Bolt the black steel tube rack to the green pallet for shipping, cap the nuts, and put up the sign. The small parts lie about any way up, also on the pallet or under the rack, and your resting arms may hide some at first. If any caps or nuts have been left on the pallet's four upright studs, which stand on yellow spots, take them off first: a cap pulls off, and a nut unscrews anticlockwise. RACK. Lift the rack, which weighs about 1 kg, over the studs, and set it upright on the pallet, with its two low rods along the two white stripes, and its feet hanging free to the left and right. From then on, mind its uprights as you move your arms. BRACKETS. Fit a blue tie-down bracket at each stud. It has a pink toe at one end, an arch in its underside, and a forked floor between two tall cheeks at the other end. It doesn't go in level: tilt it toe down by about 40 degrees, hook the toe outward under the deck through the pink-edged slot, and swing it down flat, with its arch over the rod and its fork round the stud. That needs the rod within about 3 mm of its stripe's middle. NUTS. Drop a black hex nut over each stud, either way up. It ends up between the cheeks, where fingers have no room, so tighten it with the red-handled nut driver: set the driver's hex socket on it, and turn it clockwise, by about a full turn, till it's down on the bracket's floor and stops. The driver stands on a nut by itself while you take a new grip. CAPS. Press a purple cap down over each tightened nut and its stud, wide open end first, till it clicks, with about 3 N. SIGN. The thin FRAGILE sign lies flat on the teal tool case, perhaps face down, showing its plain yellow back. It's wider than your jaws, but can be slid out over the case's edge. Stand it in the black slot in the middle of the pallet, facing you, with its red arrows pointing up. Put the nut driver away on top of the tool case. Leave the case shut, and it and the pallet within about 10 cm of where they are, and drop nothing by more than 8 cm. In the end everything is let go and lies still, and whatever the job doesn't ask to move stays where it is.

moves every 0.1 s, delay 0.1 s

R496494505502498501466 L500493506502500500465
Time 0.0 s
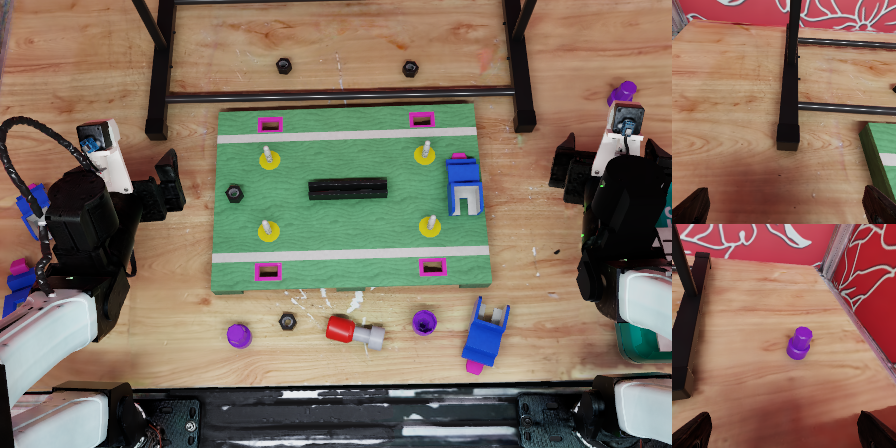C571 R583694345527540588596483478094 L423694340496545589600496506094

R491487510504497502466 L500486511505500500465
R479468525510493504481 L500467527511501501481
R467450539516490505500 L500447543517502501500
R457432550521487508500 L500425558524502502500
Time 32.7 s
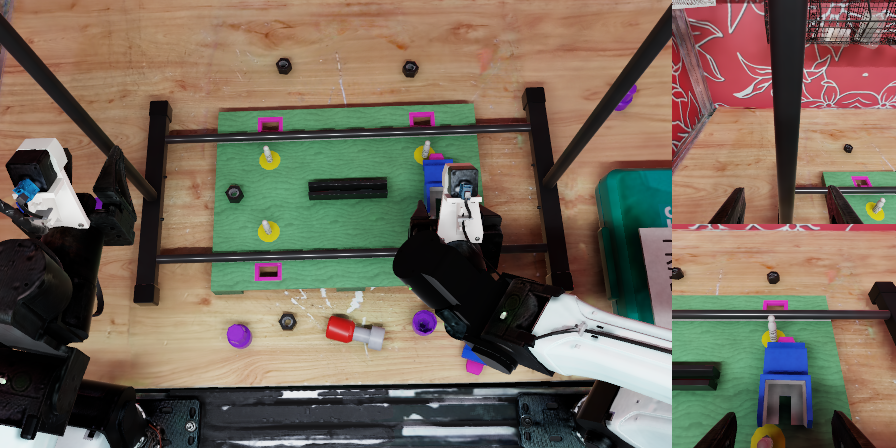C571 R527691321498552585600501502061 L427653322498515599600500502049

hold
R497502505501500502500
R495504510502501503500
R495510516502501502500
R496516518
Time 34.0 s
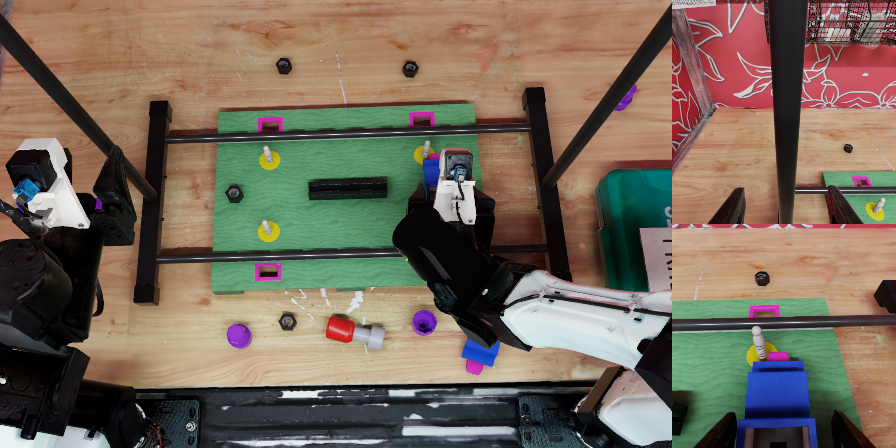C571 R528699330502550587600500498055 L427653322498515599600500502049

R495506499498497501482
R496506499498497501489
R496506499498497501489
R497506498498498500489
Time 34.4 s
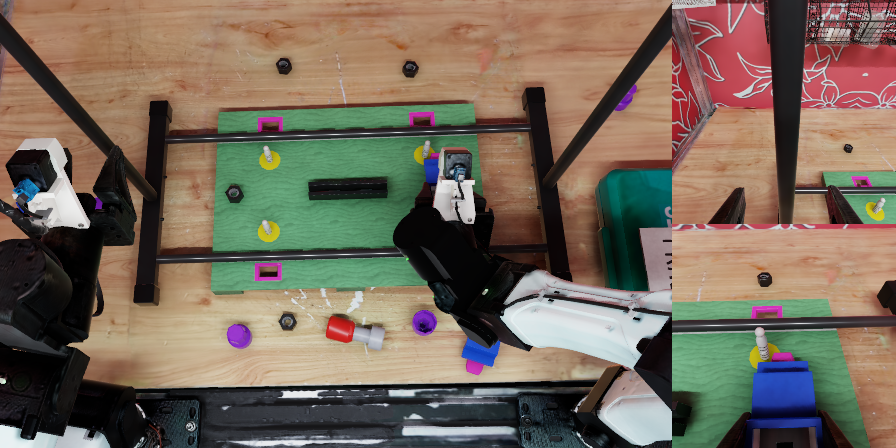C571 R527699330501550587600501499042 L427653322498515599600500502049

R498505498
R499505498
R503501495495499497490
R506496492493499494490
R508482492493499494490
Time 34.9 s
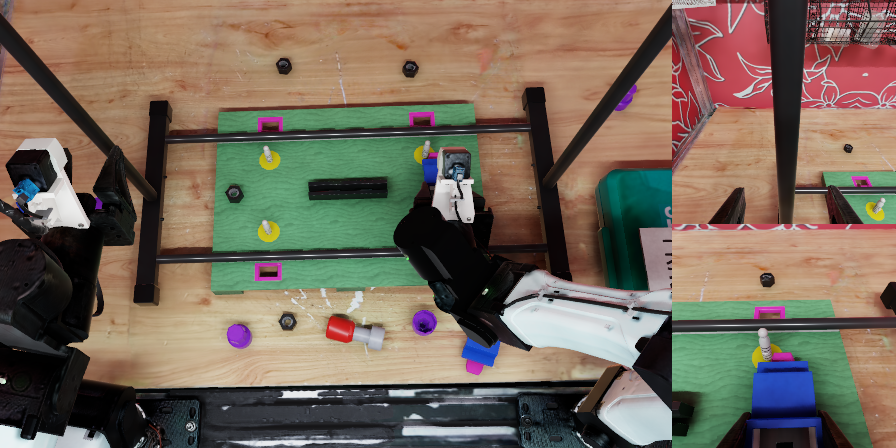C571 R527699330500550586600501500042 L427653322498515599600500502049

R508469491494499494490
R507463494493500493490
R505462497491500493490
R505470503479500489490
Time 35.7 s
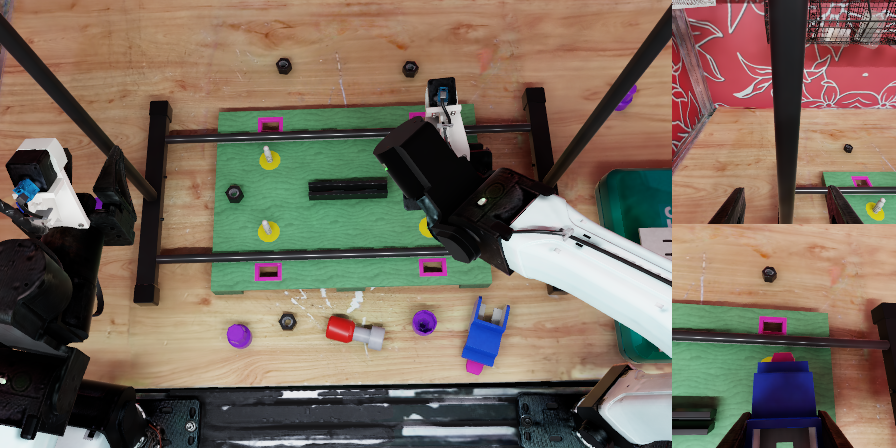C571 R524683338507579561599488504042 L427653322498515599600500502049

R507491504457501494490
R506489502459502499490
R504489501462503502490
R502491507468503506490
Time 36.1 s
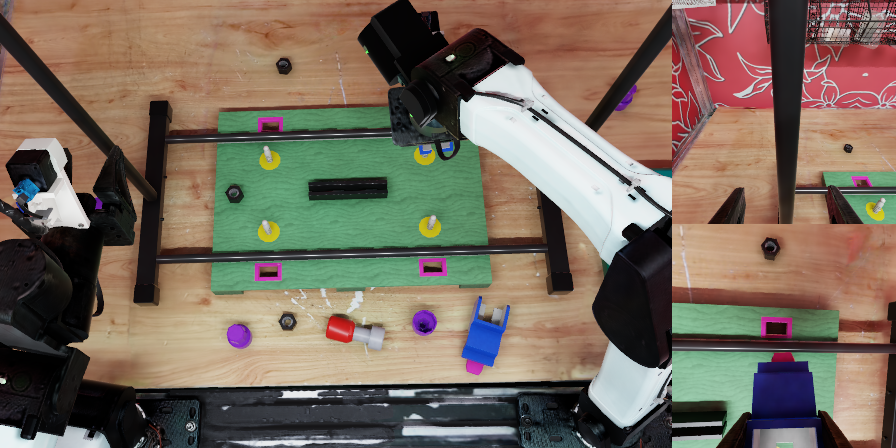C571 R522681348508596528599490504042 L427653322498515599600500502049

R500493514474503509490
R502502510482502507490
R504509504489502505490
R505511491492500501490
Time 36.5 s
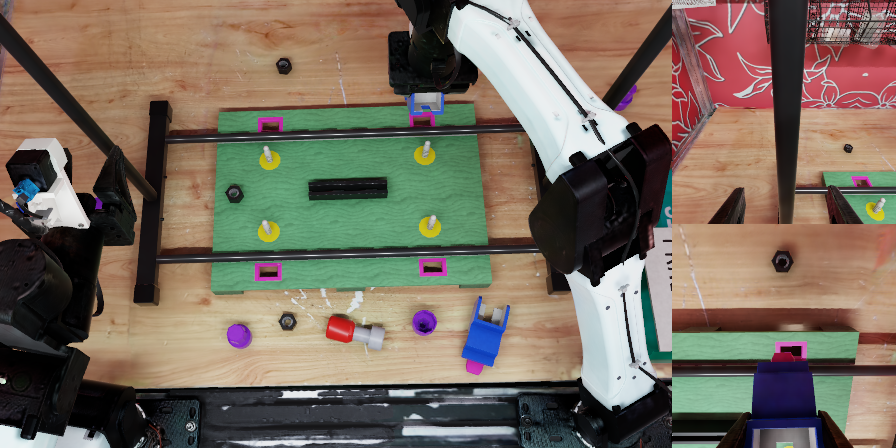C571 R521684358499599510600501500042 L427653322498515599600500502049

R503508490496499499490
R502508492498499498490
R502506494
R501498497
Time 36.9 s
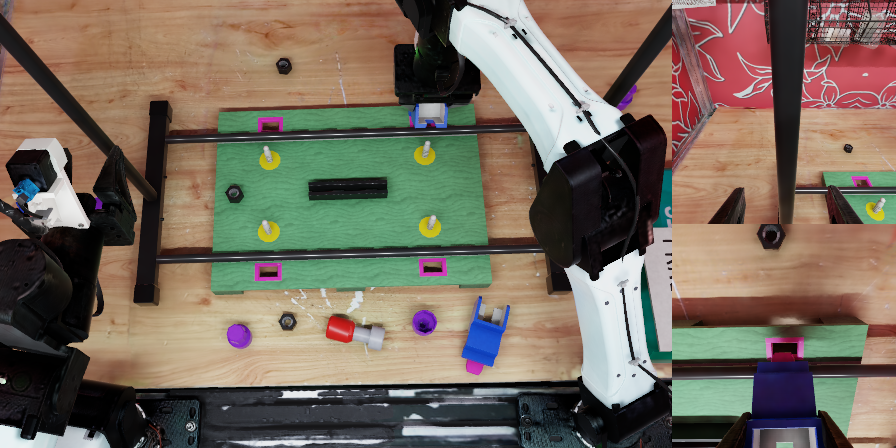C571 R522690355500600504600500499042 L427653322498515599600500502049

R501492498
R501487497
R501487496
R501487496
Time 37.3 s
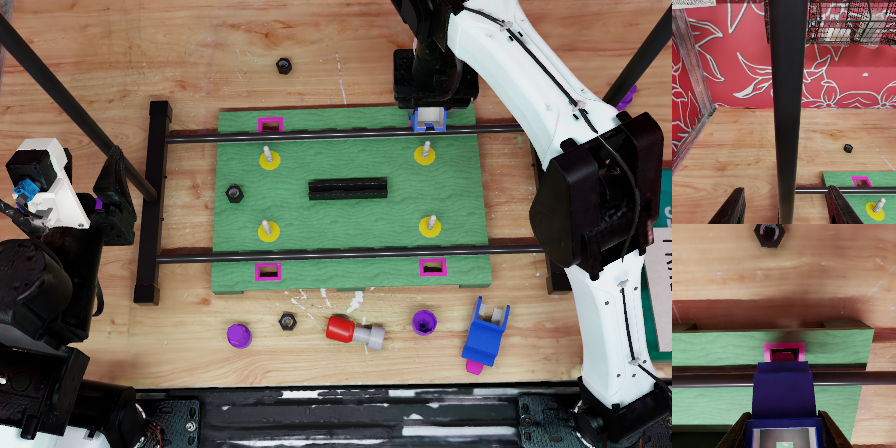C571 R522691356500600505600500499042 L427653322498515599600500502049

R502486496
R501486496
R501487497
R501488497
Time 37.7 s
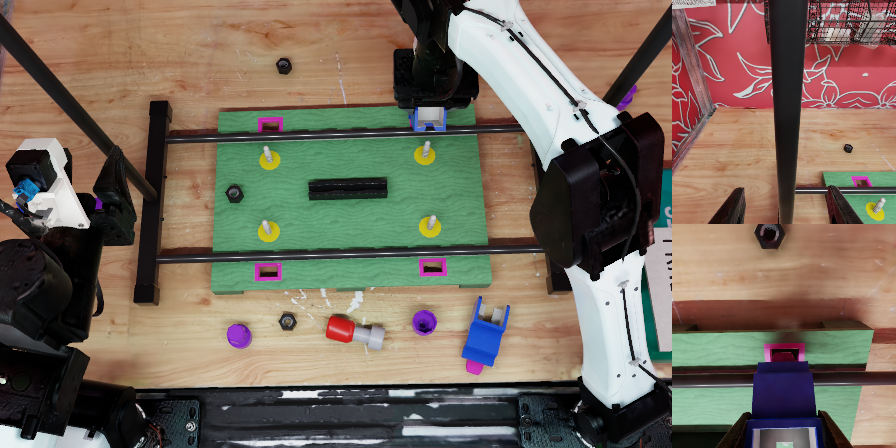C571 R522690356500600506600500499042 L427653322498515599600500502049

R502493497
R502498498
R503502499
R502503500
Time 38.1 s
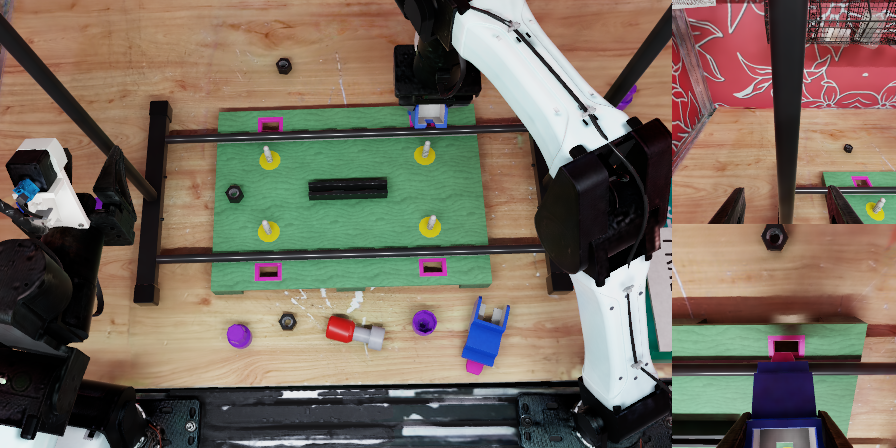C571 R522687355499600507600501500042 L427653322498515599600500502049

R501503501
R500502501
R500502501
R500502501
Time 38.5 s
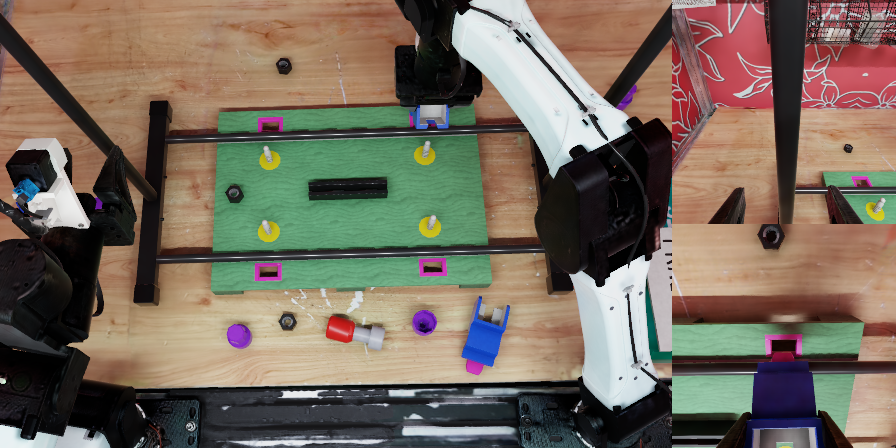C571 R522687355500600507600500500042 L427653322498515599600500502049

R499502501
R499502501
R499502501
R499502501
R499502501
R499502501
R499502501
R499502501
R499505503501501500490
R499508504503501499490
R499508504503501499490
R500507502
R500503502
R501502502
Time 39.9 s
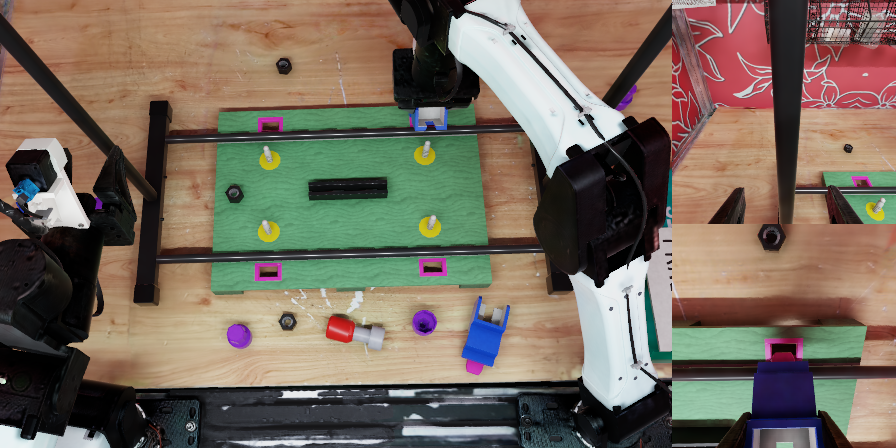C571 R522689356501600508600499501042 L427653322498515599600500502049

hold
hold
hold
hold
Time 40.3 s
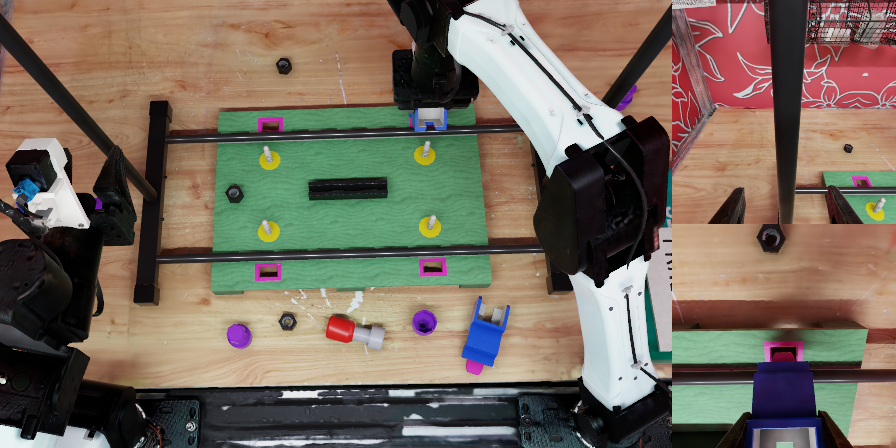C571 R522690356502600508600498500042 L427653322498515599600500502049

R500497501
R500496500
R500496500
R500496500
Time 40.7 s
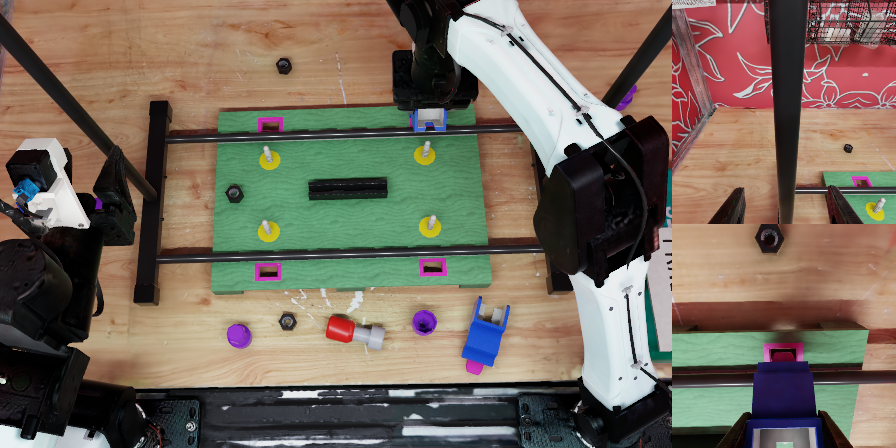C571 R522690356502600508600498500042 L427653322498515599600500502049

R500496500
R500496500
R500496500
R500497500
R500496500
R500497500
R500498500
hold
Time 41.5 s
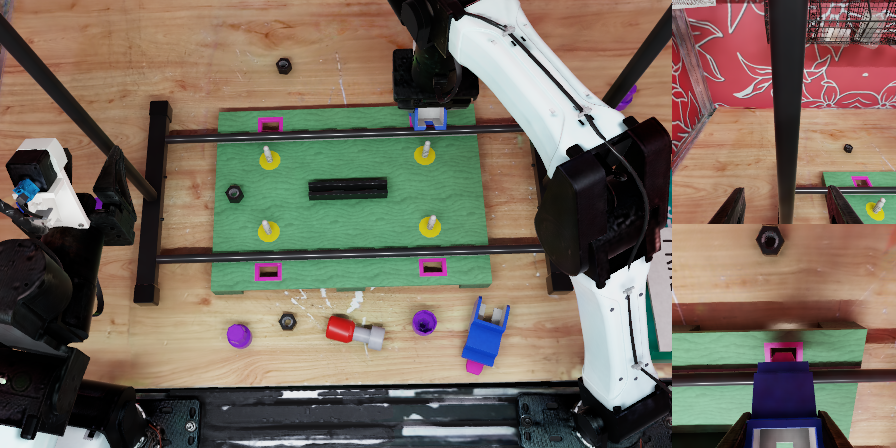C571 R522689356501600509600499499042 L427653322498515599600500502049

hold
R500503500
R500506500
R500508500
R500509500
R500506500
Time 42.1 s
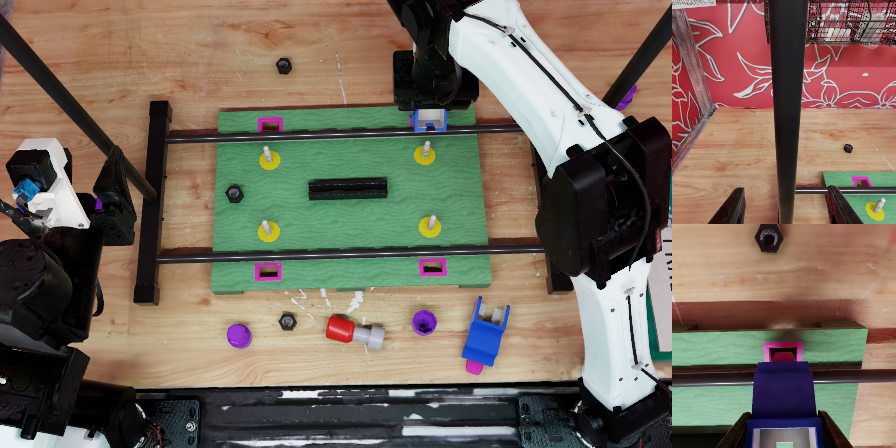C571 R522691355502600508600498499042 L427653322498515599600500502049

R500503501
R499502503
R499503505
R499504506
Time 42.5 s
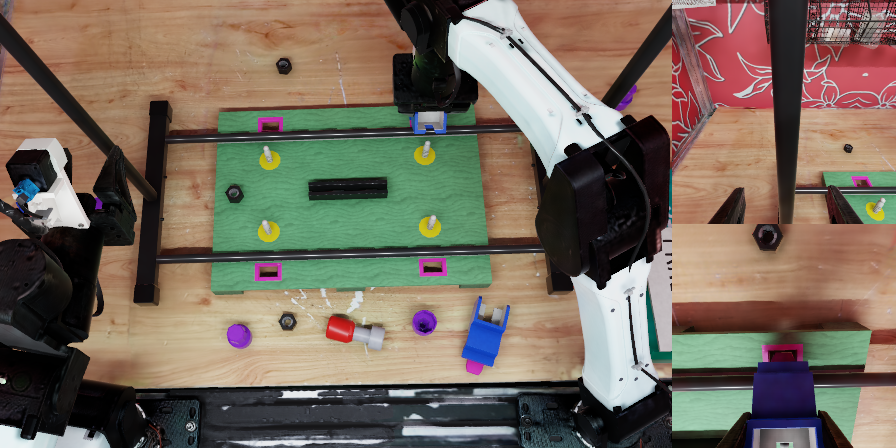C571 R522692356502600509600498499042 L427653322498515599600500502049

R499506507
R499509507
R499511507
R499511506
R499511504
R499511503
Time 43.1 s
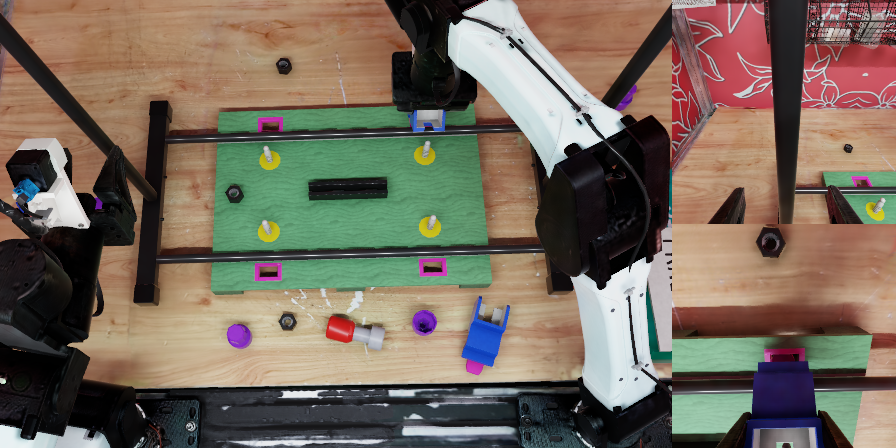C571 R522691356501599510600499499042 L427653322498515599600500502049

R499511503
R500511503
R500511503
R499511503
R499510503
R499509503
R499506502
hold
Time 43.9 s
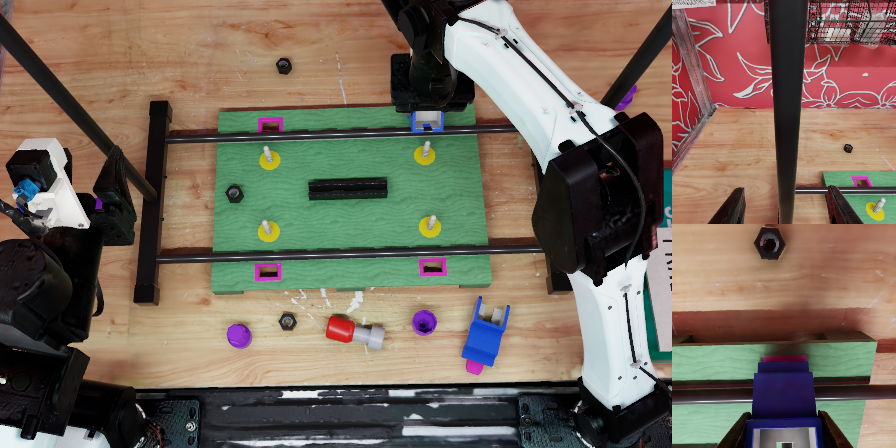C571 R522694357502600510600498499042 L427653322498515599600500502049

hold
hold
R495499508510500503490
R491497516520501505490
R491497514528501505490
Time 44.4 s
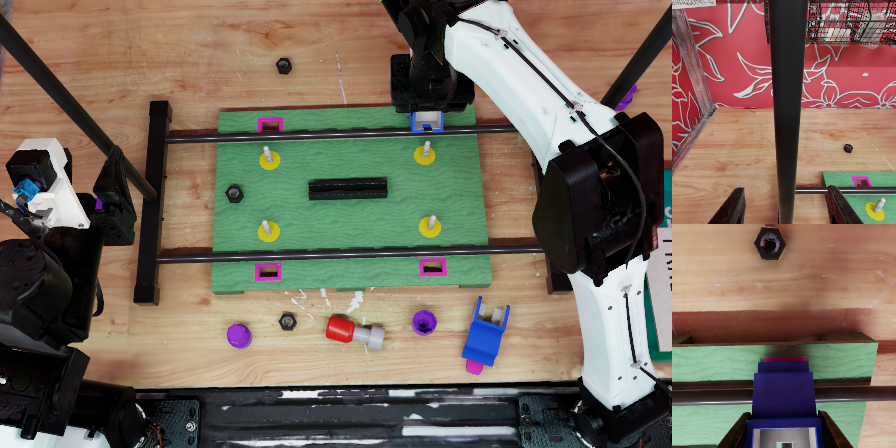C571 R522694357500599513600500500042 L427653322498515599600500502049

R492496514532502504490
R492496512534503503490
R492495512535504503490
R493494512535505504490
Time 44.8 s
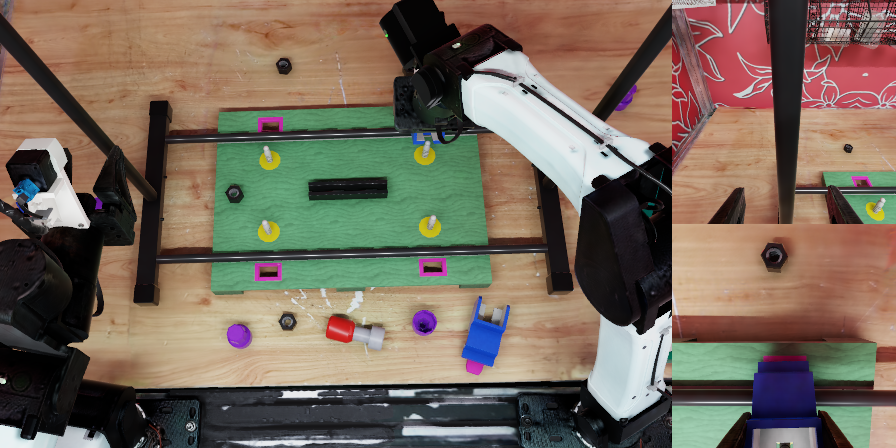C571 R522695354499593537600500501042 L427653322498515599600500502049

R493492511535505505490
R493491511534505506490
R493490511535505507490
R494490509534505507490
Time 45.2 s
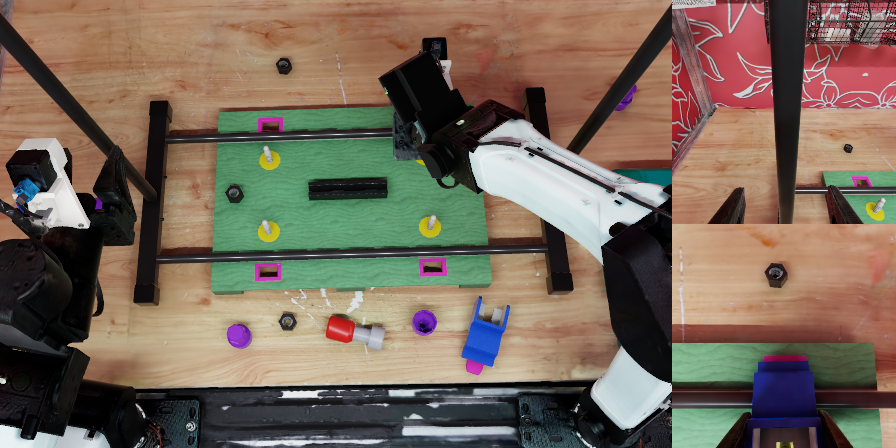C571 R522698352499580560600500501042 L427653322498515599600500502049

R494491508534504508490
R497499502526502505490
R500507495519501502490
R501504497512501501490
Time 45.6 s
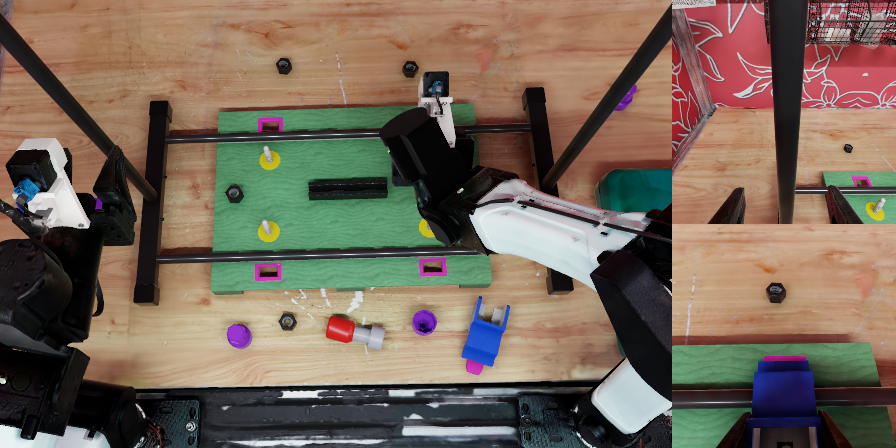C571 R522700350500564577600501500042 L427653322498515599600500502049

R500502498506500501490
R501503498503501502490
R501503498
R501503498
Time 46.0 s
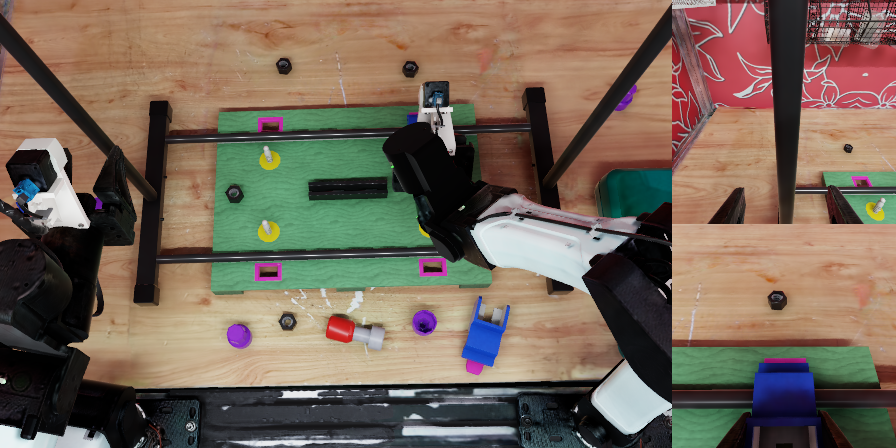C571 R522700350499559581600501501042 L427653322498515599600500502049

R501503498
R501503498
R501503498
R501503498501502502517
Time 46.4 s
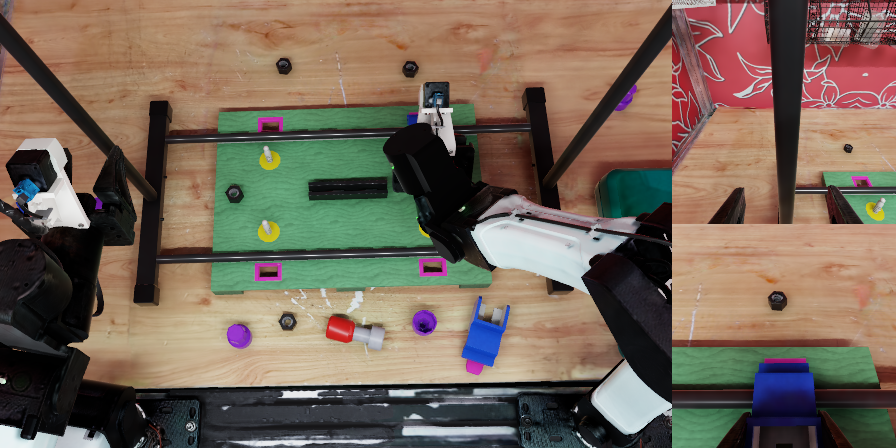C571 R522700350499559581600501501042 L427653322498515599600500502049

R501503498501502502517
R501503498501502502513
R502499499
R500496500
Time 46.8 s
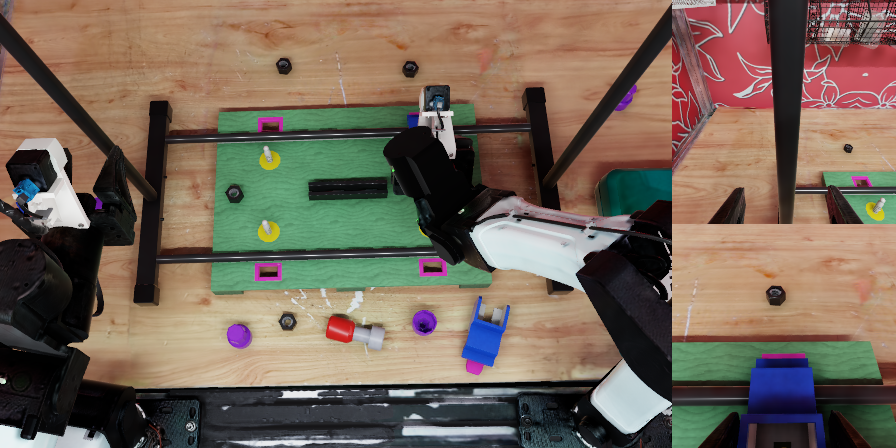C571 R522702350499559580600502500058 L427653322498515599600500502049

R500496500
R503493493500501499500
R505490485498501497500
R507481474496500496500
